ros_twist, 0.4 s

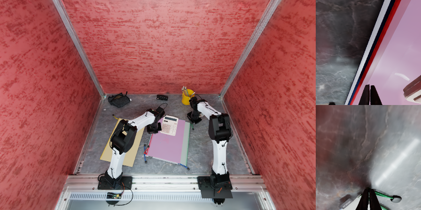R 423 -236 17, -2 0 -100, -85 -52 2, 0. L 325 69 33, 0 -3 -100, 12 -99 3, 0. Camera -110 50 921, 62 -1 -78, 0 -100 1

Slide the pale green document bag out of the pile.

right_twist: {linear: {x: -0.003, y: 0.001, z: 0.030}, angular: {x: 0.00, y: -0.01, z: 0.00}}
right_gripper: {position: 0.013}
left_twist: {linear: {x: 0.000, y: 0.000, z: 0.000}, angular: {x: 0.00, y: 0.00, z: 0.00}}
left_gripper: {position: 0.000}
